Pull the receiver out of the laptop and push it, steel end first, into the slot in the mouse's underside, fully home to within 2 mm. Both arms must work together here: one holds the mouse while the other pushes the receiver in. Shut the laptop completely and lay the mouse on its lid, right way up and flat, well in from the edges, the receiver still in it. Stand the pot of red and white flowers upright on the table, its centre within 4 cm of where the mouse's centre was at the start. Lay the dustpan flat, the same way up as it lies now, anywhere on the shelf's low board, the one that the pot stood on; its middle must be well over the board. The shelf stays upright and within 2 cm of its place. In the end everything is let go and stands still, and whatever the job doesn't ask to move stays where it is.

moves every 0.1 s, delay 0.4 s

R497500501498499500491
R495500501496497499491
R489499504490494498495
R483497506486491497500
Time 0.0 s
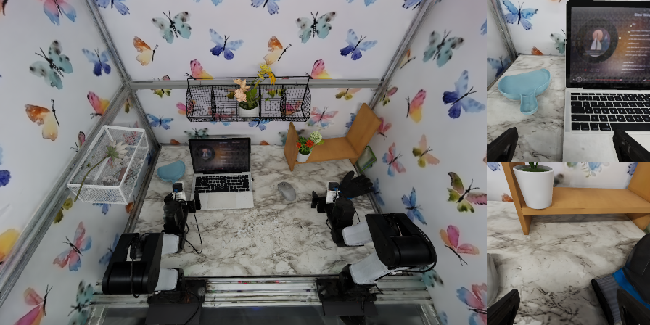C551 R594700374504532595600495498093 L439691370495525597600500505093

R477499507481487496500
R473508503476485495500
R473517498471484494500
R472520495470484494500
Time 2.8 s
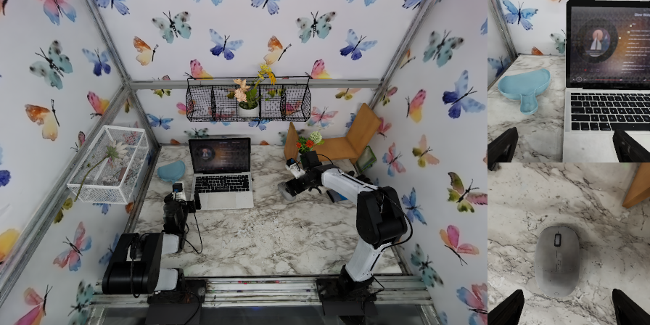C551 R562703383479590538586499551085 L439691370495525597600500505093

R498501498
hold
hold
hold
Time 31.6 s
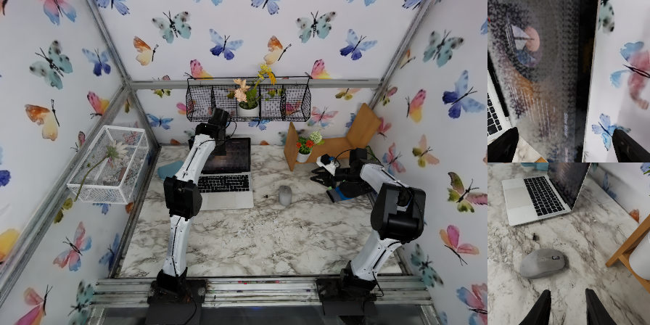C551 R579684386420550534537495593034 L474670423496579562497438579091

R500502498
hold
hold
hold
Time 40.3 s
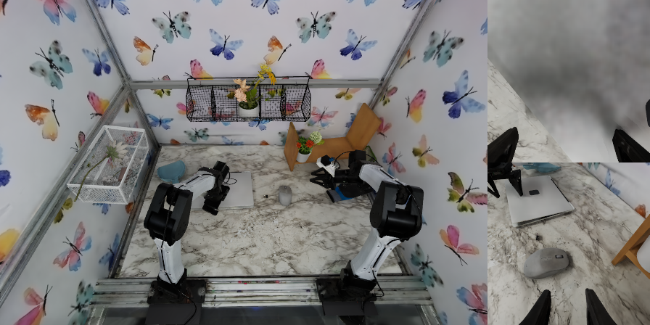C551 R579687385419549532537501593034 L473715364502600506538494592092

L496502492496500502500
L496502492496500502500
L496502492496500502500
L496502493497500502500
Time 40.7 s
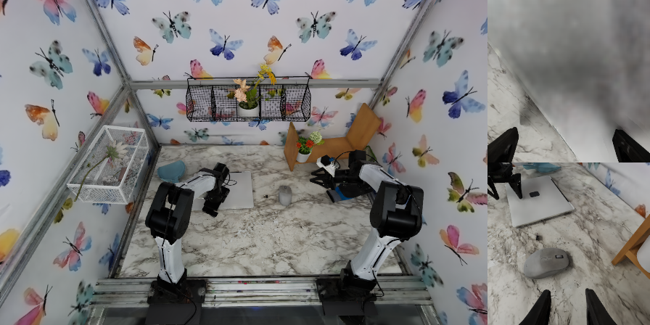C551 R579687385419549532537501593034 L472717363501600503538496592092

L497502494
L497502495
L497502495
L497502495
L497502495
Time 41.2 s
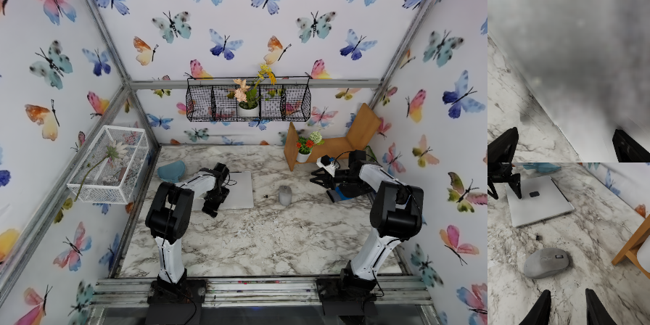C551 R579687385419549532537501593034 L472717362501600502538498592092

L497502495
L497502495
L497502495
L497502495
L497502495
L498497495
L499492495
L504481497499501502492
L511472501502503502492
L525470511508509502495
L540470524515515501500
L550474531520520501500
L553479533521522501500
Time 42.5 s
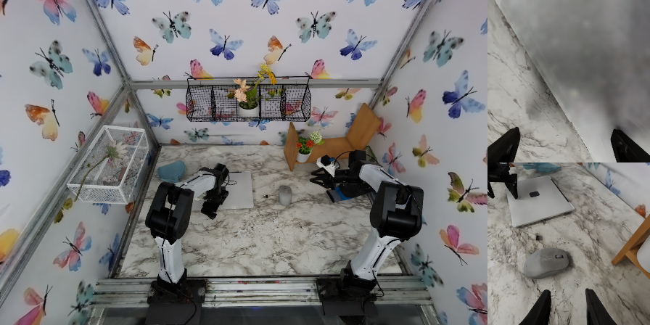C551 R579687385419549532537501593034 L471715358498600495538506592087

L539484532519516500500
L540484534520516500500
L544482536521518500500
L540481537521514498500
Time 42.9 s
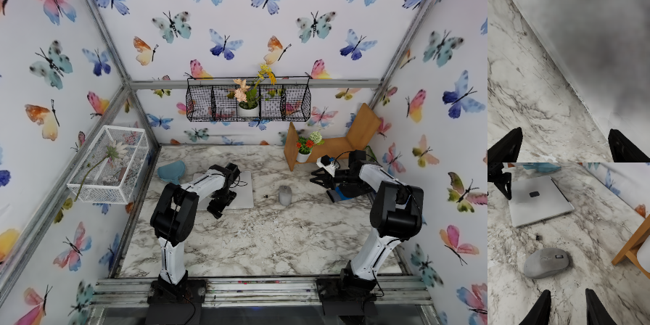C551 R579687385419549532537501593034 L480710356493600496552507585084

L547480535521517497500
L550480535522518497500
L544480537521515496500
L549479537521517496500
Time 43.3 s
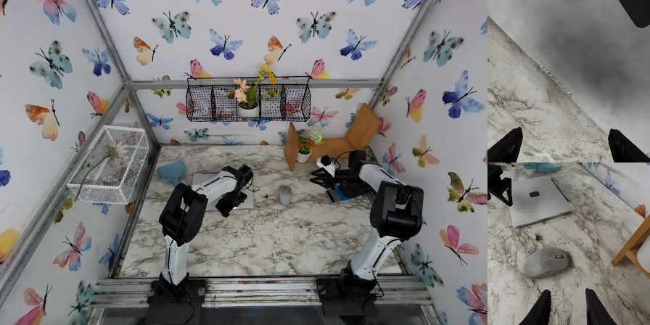C551 R579687385419549532537501593034 L489710358487599504567506574084

L554478536522518496500
L561476538523522496500
L565476537524524497500
L553476533521518495500
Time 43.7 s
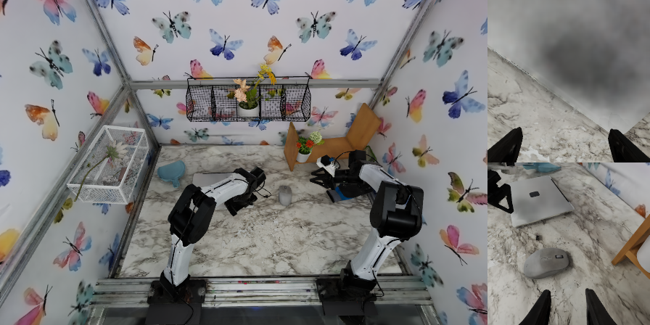C551 R579687385419549532537501593034 L498709359485598512579505561084

L553475534521517495500
L556474534521519495500
L550474533520515493500
L554474530520517494500
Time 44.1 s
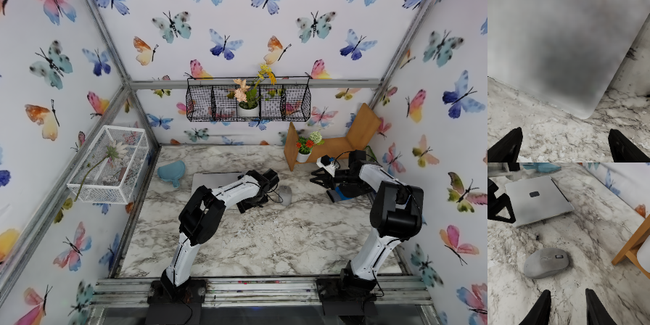C551 R579687385419549532537501593034 L510709362485596523590504543084

L559473529521520494500
L553472530519516493500
L556472529520517493500
L558470529520518493500
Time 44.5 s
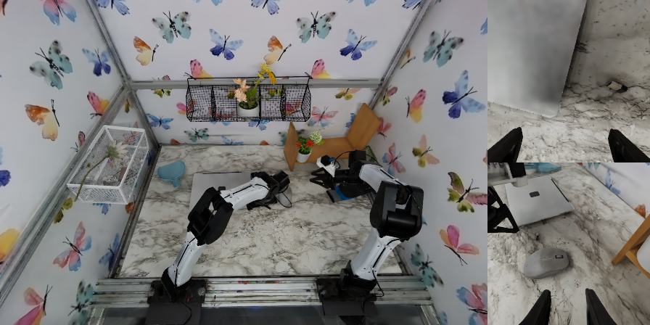C551 R579687385419549532537501593034 L519708365486594532597506526084

L553470529519515492500
L552472527518512491500
L550474524516510490500
L550474523516508489500
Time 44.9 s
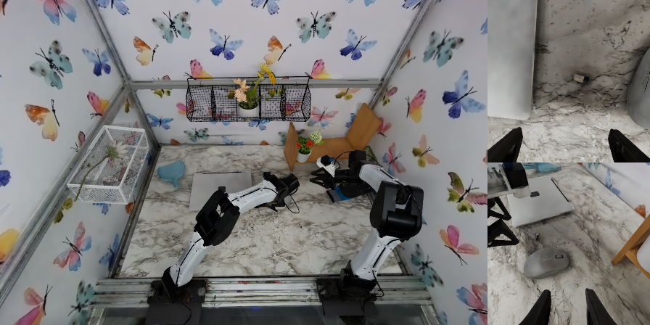C551 R579687385419549532537501593034 L528708367489592538599508510084

L546475521515507489500
L541474519514505489500
L536473519513503489500
L534473518513502489500
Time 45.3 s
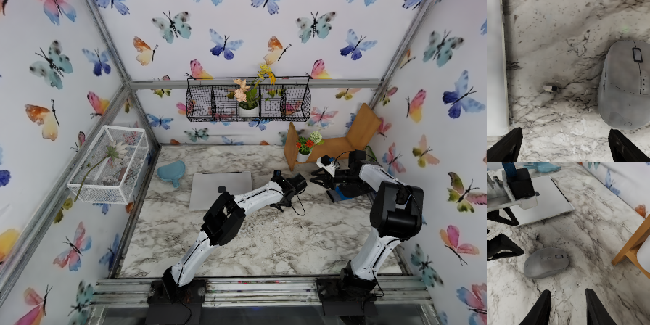C551 R579687385419549532537501593034 L536708370492589544599510497084

L533474518512501489500
L534475517512501488500
L534476516512501488500
L534477515512500488500
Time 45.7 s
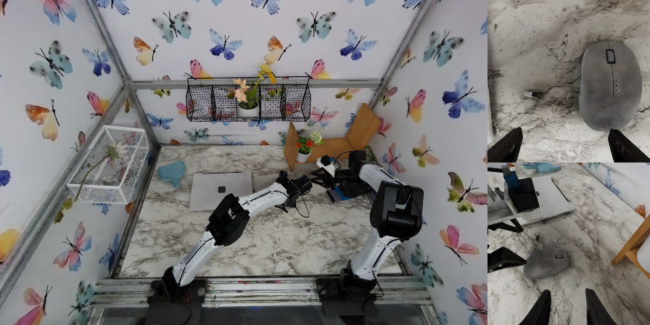C551 R579687385419549532537501593034 L541708370494589546599511492084

L532475515512500488500
L530474516512500488500
L526473515511500488500
L526472517511499487500
